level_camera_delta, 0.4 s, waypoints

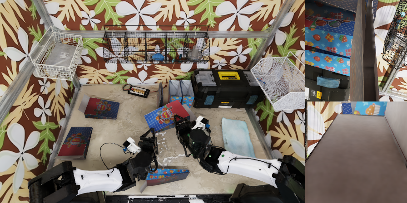R 114 671 426, -36 17 92, 19 98 -11, 44. L 6 692 360, 28 11 95, -17 -97 17, 66. Camera 878, 0 78 62, 100 0 0

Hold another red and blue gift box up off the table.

R500500500500500500496 L517494522502503497491
